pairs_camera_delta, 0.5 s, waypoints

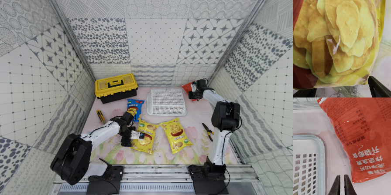R 403 -10 947, 0 13 99, 100 1 0, 6. L -100 297 736, 29 66 70, -17 75 -64, 86. Camera 799, 0 -63 -78

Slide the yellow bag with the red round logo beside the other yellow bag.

R: position x=+0 y=+0 z=+0 rotation rx=+0.1 ry=+0.0 rz=+0.0 grip=-1 | L: position x=+3 y=-20 z=-22 rotation rx=+0.9 ry=-1.1 rz=-1.6 grip=-1
